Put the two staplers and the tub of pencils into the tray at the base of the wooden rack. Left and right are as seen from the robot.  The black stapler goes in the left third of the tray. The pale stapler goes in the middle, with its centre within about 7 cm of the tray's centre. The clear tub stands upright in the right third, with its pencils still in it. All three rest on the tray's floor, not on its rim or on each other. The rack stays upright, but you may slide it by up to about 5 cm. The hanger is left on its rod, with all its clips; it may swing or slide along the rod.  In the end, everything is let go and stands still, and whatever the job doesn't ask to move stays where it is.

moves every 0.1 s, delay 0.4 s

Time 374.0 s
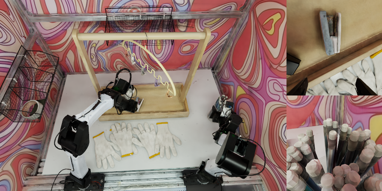C556 R612719374516530594598501483080 L482721372532592523591477465072

hold
R501485501504500498490
R501472500507500496490
R495455501507499496490
R489438503507498496490
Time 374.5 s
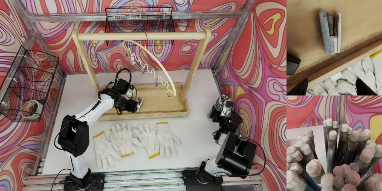C556 R612719374516531594598501483080 L482721372532592523591477465072

R473425507508495496490
R460424510508493496490
R454444506506493498490
R457464501503494500490
R462475498501496501490
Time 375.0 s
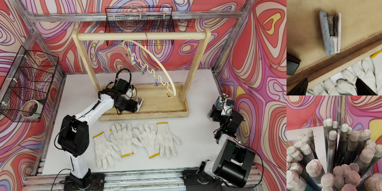C556 R609709374515530594599501484080 L482721372532592523591477465072

R478477498
R477468499506499499490
R473462499509498499490
R463458499511497499490
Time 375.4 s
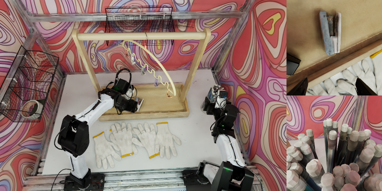C556 R592698375503530595600501496080 L482721372532592523591477465072

R472459499512497499490
R475461501512498500490
R474463503511499500490
R465462504511498500490
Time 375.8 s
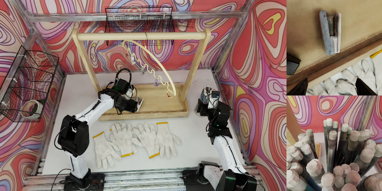C556 R581698374498534594600501502080 L482721372532592523591477465072

R472462504512498501490
R476463509512499502490
R476466515512499502490
R468466521512498502490
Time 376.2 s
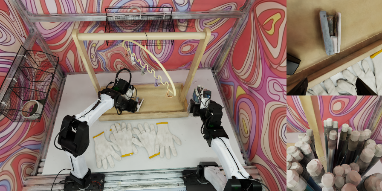C556 R569696373492535593600500509080 L482721372532592523591477465072

R474465518513497503490
R478462523515499504490
R478459529516499505490
R472460537516498505490
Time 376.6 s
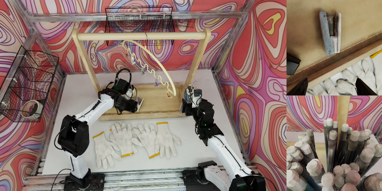C556 R559697374487537592599499514080 L482721372532592523591477465072

R476459529517498505490
R480464529517500506490
R482469532517501506490
R478475539517502506490
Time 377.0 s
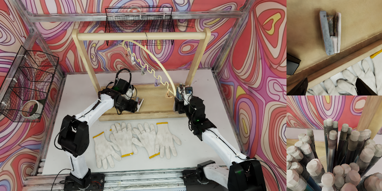C556 R550699380483539590598499519080 L482721372532592523591477465072

R483471530516502506490
R488477524517502506490
R492480521518503506490
R493484521518503506490
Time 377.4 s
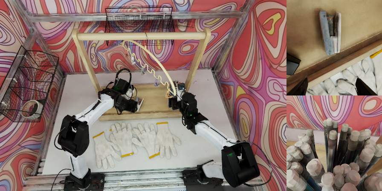C556 R544702387481539590598499521080 L482721372532592523591477465072

R495492515515503506490
R497491509514502506490
R499487506514502506490
R499486505513502505490
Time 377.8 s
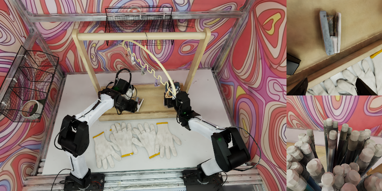C556 R540709394482537591598498520080 L482721372532592523591477465072

R500488504510502504490
R500491502508501503490
R500492501506501502490
R500495500505501502490
